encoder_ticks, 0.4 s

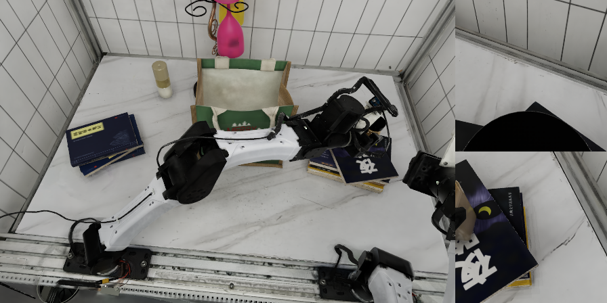R joints -21 34 53 -59 -1 -1, 187 -373 241, 72 -26 -65, -33 -94 0, 60. L joints -61 144 123 -1 0 -1, 343 -317 153, 45 -82 -36, -87 -49 1, 54. Camera -137 5 742, 54 5 -84, 9 -100 1
1810,2435,2656,1377,2040,2040,60,1350,3684,3449,2042,2043,2041,54

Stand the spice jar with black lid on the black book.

1810,2435,2656,1377,2040,2040,60,1353,3664,3418,2076,2060,2053,86
